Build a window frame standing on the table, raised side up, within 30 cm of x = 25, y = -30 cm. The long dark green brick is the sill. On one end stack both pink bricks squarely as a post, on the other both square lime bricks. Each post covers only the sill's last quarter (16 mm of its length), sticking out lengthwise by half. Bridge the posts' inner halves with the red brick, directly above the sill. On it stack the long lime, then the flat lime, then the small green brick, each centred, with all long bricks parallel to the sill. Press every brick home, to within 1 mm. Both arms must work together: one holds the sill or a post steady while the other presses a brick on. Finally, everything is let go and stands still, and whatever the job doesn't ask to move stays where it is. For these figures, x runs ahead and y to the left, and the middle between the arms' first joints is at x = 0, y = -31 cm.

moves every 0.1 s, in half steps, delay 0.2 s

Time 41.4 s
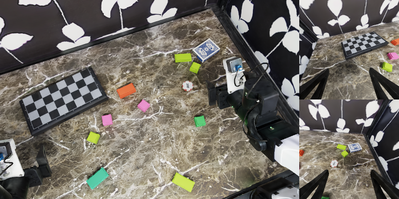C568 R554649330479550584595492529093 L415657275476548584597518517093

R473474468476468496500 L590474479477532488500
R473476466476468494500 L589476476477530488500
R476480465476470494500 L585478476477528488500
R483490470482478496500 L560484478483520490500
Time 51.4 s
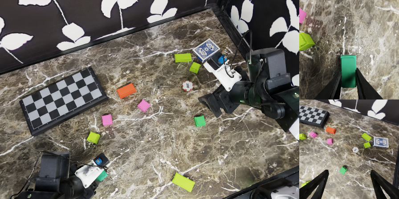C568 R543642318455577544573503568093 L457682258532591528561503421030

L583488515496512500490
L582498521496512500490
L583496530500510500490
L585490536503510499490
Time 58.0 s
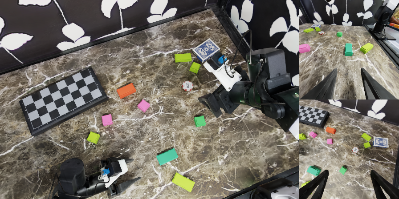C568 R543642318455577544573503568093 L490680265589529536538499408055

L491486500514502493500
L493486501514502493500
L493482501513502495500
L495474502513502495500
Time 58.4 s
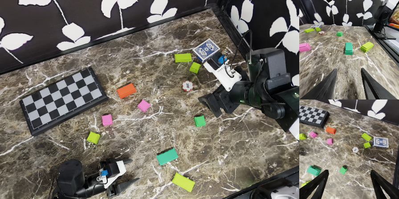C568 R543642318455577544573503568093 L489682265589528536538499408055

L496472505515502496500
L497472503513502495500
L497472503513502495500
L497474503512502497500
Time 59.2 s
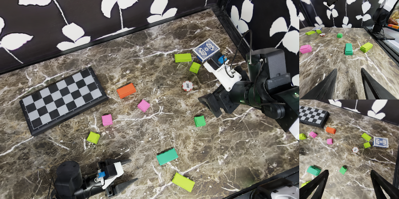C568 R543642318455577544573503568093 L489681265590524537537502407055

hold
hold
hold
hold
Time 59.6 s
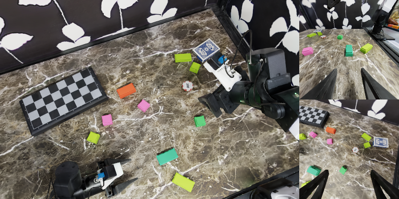C568 R543642318455577544573503568093 L489679266590523537537504407055

R471506491498496499495
R444514484497492497495
R419520475495490496500
R411522474495490496494
R415520480495494496494
R418516483497496497500
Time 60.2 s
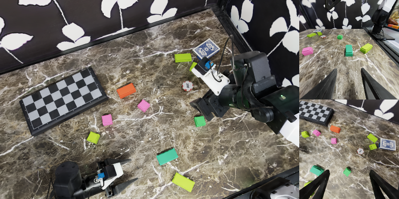C568 R534644315454580540569503573087 L489679265590523537537504407055

R436508491499498497500
R436508491499498497495
R431508489499498497495
R416512482497494497500
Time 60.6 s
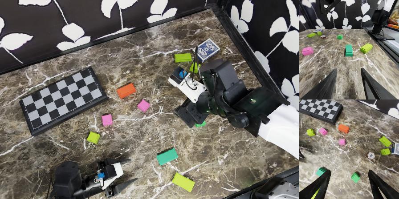C568 R522648311455582535564503576082 L489679265590523537537504407055

R431512483497496497500
R435514484497496497494
R431514483497496497494
R418516479497492497500
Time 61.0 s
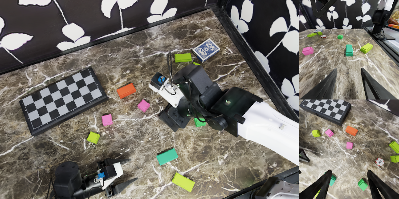C568 R511651308455584530560503580078 L488680266590523538538504407055

R432514481497494497500
R432516481497494497495
R430516480498494495495
R417518474498492495500
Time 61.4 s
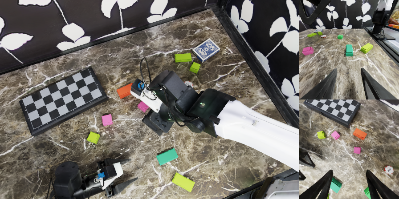C568 R499653305456586527556503583072 L488680266590523538538504407055

R434520475496494494500
R439522475494494493494
R437524474495494491494
R424526469496492489500
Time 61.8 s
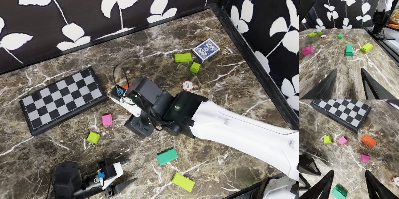C568 R487655302456586524552503586068 L488680266590523537538504407055

R440526467496492489500
R444530469494492489495
R443530470495492487495
R431532469495492487500
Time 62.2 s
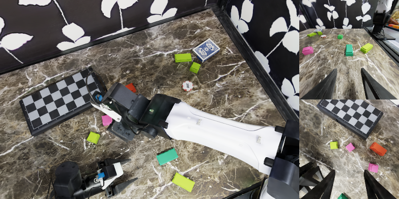C568 R475658299456588521547503588063 L488680266590524537538504407055

R445532467495492487500
R451538463493492486494
R456538467493492486494
R452536470495494487500
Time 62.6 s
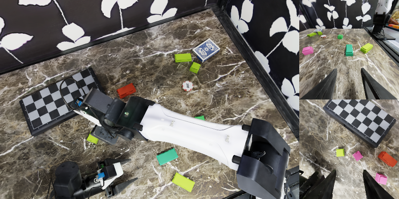C568 R463660296457589518543502590058 L488680266590524537538504407055

R459538469495494487500
R476536470493494486500
R493538477495496487500
R504540482496498489500
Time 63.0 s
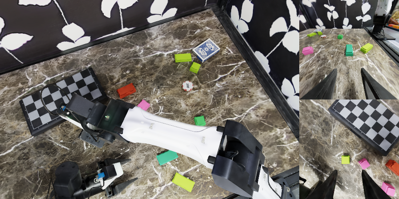C568 R454663294459590515539502592054 L488680266590524537538504407055

R505544483496498489500
R505546483497498492500
R504550482497498492500
R504552482497498492500
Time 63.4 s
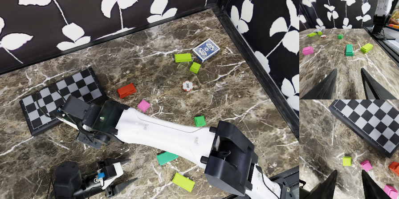C568 R453665293460591514538502592054 L488680266590524537538504407055

R501550483497498492500
R502550481497498492500
R504546480497498492500
R506540481497498492500
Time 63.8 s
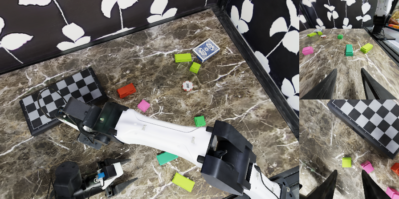C568 R452667294460591514538502592054 L488680266590524537538504407055

R506534481497498492500
R505532483497498492500
R505532483497498492500
R505532483497498492500
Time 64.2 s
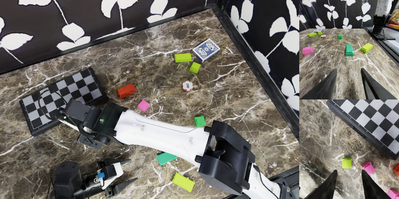C568 R452669293460591514538502592054 L488680266590524537538504407055

R507530484497500492500
R507522490498500495500
R504510495
hold
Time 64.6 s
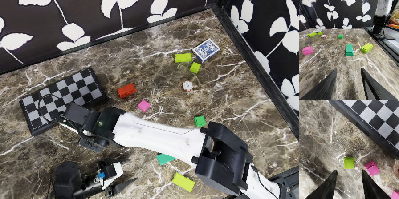C568 R452672291463592513537502593054 L488680266590524537538504407055

R501498503
R501496503
R501496503
R499496502
R499496502
R499496502
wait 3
R495512502
R491524505
R489534504
R492538503
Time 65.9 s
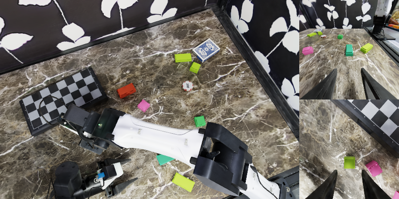C568 R452673291463592513538502593054 L488680266590524537538504407055

R497538503
R497532501
R497530501
R497530501
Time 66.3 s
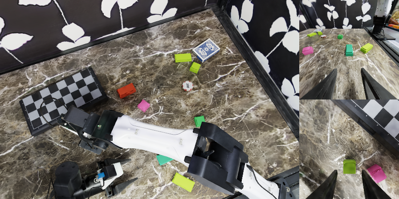C568 R451677292463592513538502593054 L488680266590524537538504407055

R500532500
R500534500
R502528501
R500522500
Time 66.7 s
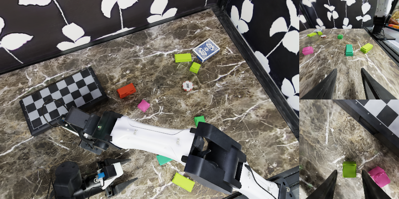C568 R451679292462592513538502593054 L488680266590524537538504407055

R502516501
R502514501
R503514499
R503514499
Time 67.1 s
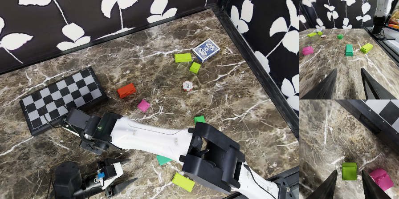C568 R450681292462592513538502593054 L488680266590524537538504407055

R503514499
R503512499
R503506499
hold
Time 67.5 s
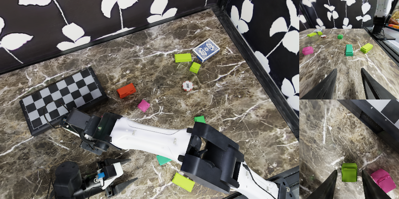C568 R451682292463592513538502593054 L488680266590524537538504407055

hold
R497496501
R499496502
R499496502
R499496502
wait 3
R498496499500498500466
R498496499500498500466
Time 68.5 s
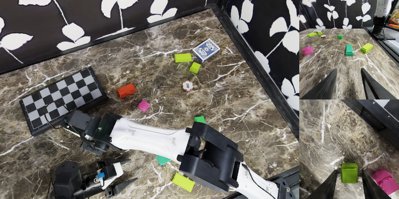C568 R451683292464592513538502593054 L488680266590524537538504407055

R498496499500500500481
R498496499500500500489
R498496499500500500489
R499496502500500500489
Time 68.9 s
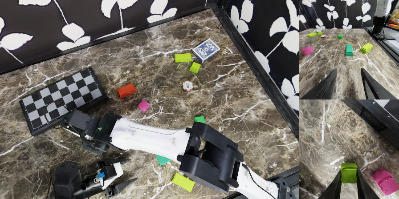C568 R451683292464592513538502593031 L488680266590524537538504407055

R499464502
R497432501
R522414514
R551410529
R579432539
R590444553500502500490
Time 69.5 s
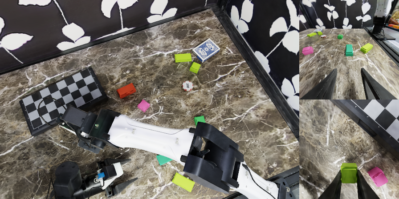C568 R451677292464592513538502593031 L488680266590524537538504407055

R588462552
R562476532
R557480525500496504490
R554474531502496510490
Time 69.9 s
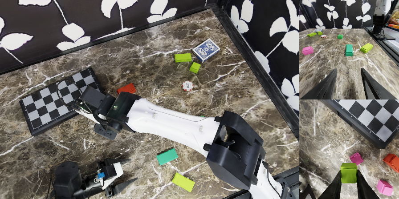C568 R464672302467593514541501591031 L488680266590524537538504407055

R564470537502496510490
R550464535504498511490
R548462541506498511490
R552468536504496511490
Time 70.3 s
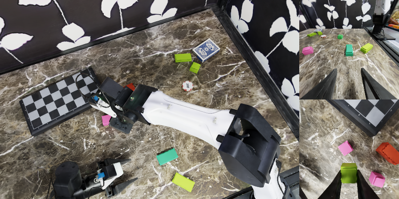C568 R475673307469594512542502591031 L488680266590524537538504407055

R564474537502496510490
R552474530502496510490
R554472535503496508490
R553472532505494509490
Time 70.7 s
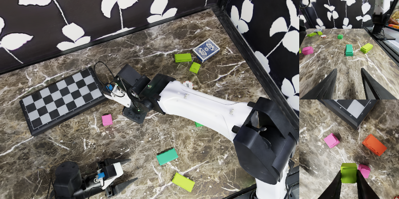C568 R485672314468594513544502590031 L488680266590524537538504407055

R563474535503494508490
R552476525503496508490
R554476531503496508490
R557476530503494508490
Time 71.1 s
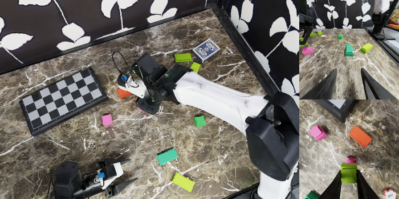C568 R494671321468594514545502589031 L488680266590524537538504407055

R566478534501494507490
R554478526501496507490
R556478523502496505490
R559480520502494505490
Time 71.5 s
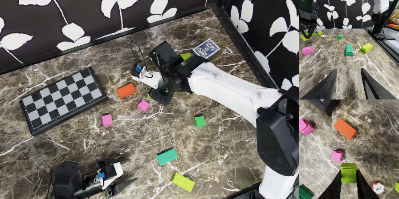C568 R504670329467593515546502589031 L488680266590524537538504407055

R568480524500494504490
R557480519500494504490
R558480522500496504490
R556480523499494506490
